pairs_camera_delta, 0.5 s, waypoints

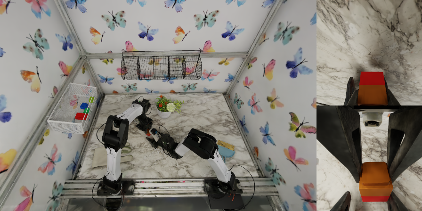R -59 215 945, -75 -28 60, 62 -61 49, 53. L -76 176 933, 20 73 65, 62 -61 50, 31. Camera 897, 0 -63 -78

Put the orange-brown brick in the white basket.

R: position x=+6 y=-5 z=+4 rotation rx=+0.2 ry=+0.0 rz=+0.0 grip=+1 | L: grip=-31
